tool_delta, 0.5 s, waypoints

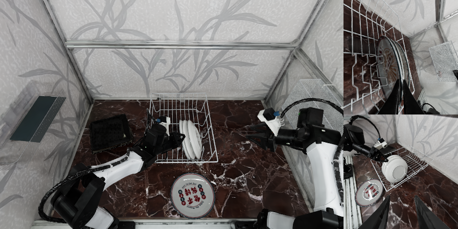R 313 587 402, -72 49 49, 57 1 82, 47. L 53 705 459, 71 40 59, 60 -78 -19, 8. Camera 882, 1 77 64, 100 -1 0

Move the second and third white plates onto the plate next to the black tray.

R500500501500500500499 L542507440480510488492
